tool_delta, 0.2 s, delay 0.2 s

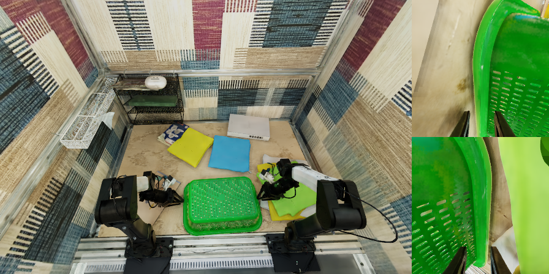R 265 847 306, -57 81 -15, 81 58 5, 28. L -135 863 296, 81 59 -1, 59 -81 3, 29. Camera 890, -1 77 63, 100 1 0

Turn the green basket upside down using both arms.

R482482471501494506501 L478520479506491487501
